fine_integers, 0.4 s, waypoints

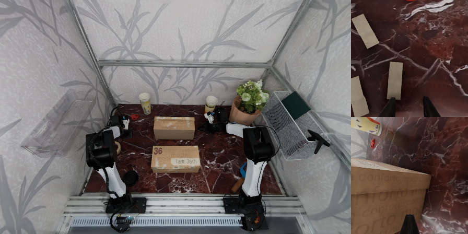R 448 -113 73, 31 76 -57, 19 -63 -75, 0. L 431 379 26, 51 -8 -86, 0 -100 9, 33. Camera -139 61 879, 65 -1 -76, 0 -100 1
44826,-11343,7256,-22107,-393,-4593,0,43128,37854,2643,29459,320,8050,3316

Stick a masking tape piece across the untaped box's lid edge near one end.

44874,-11344,7258,-22094,-360,-4747,0,43242,39587,3825,30147,657,9138,3392
